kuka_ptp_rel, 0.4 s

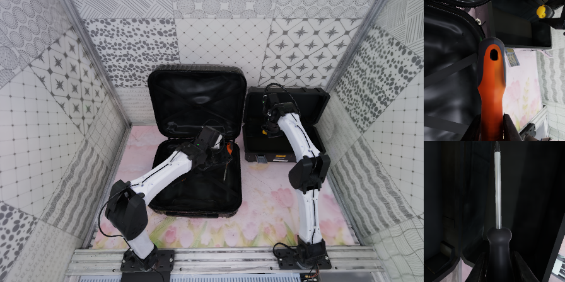R joints 11 132 140 -76 18 95, 520 -249 187, 39 -23 -89, -92 -10 -37, 27. L joints -39 97 85 -34 15 -41, 345 -14 214, 34 -61 -71, -15 -78 60, 21. Camera -104 58 895, 62 -1 -78, -1 -100 0

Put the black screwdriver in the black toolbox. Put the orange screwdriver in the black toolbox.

R: PTP_REL {A1 0.10, A2 -0.13, A3 -0.51, A4 0.21, A5 0.21, A6 0.20}
R: GRIP(0.0)
L: PTP_REL {A1 -0.14, A2 -0.03, A3 0.07, A4 -0.17, A5 -0.23, A6 -0.19}
L: GRIP(0.0)
